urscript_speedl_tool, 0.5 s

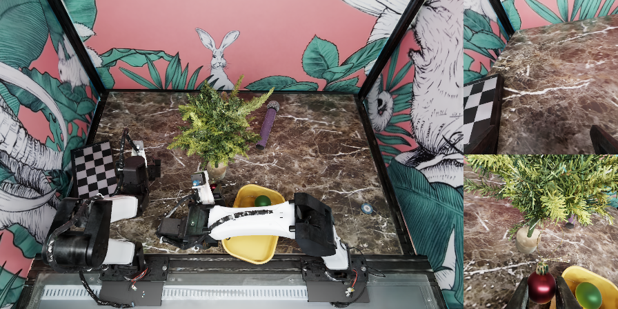R -39 751 351, 11 42 90, 96 -29 2, 26. L -308 843 505, -27 43 86, 96 22 19, 94. Camera 924, 2 85 53, 100 -2 0

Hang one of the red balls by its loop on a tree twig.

speedl(in_tool([0.007, -0.001, 0.017, 0.00, 0.00, 0.00]), a=5) # right
rq_move(197) # right
speedl(in_tool([0.000, 0.000, 0.000, 0.00, 0.00, 0.00]), a=5) # left
rq_move(0) # left
